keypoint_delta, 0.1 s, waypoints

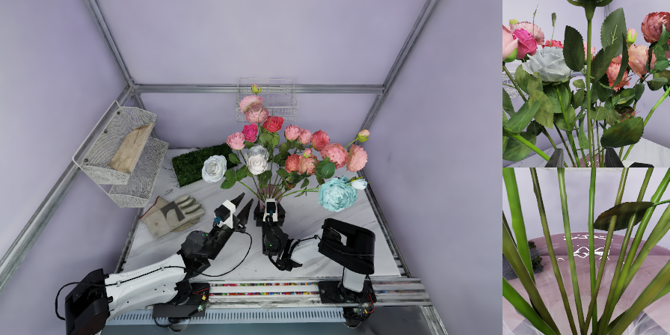R 74 726 411, 0 0 100, 100 -1 0, 68. L -13 562 329, 59 -32 74, 79 6 -61, 30. Camera 888, 0 78 63, 100 -1 0

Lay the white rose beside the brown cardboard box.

R499503502546504501465503499 L520485520495497503501498497
